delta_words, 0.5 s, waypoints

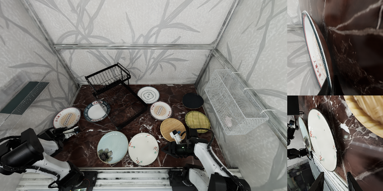R 130 742 183, -78 62 11, 61 79 -10, 38. L -557 778 337, -24 54 81, 17 84 -51, 6. Camera 795, 0 77 64, 100 0 0

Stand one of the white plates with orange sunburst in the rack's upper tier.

R right 0 close 1 L left 3 up 38 away 7 tipaway 1 ccw 1 tipleft 1 close 6
